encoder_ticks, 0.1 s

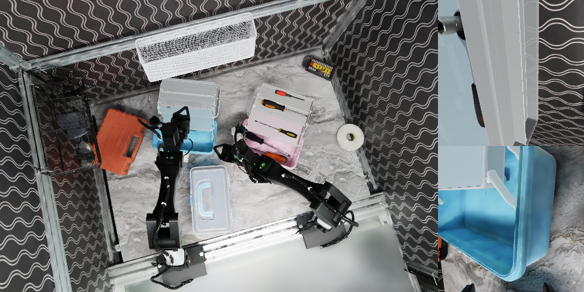R joints 39 108 69 -2 -5 67, 389 31 110, 53 54 -65, -20 -67 -72, 47. L joints -14 116 81 7 12 -82, 557 133 166, 80 -41 -45, 39 -23 89, 47. Camera 212 85 1246, 17 -4 -98, -26 -97 0
2494,3280,2835,2030,1992,2810,47,1890,3363,2970,2126,2189,1110,47

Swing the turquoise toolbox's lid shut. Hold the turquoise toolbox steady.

2505,3305,2842,2044,2018,2821,46,1881,3400,2990,2133,2170,1082,46
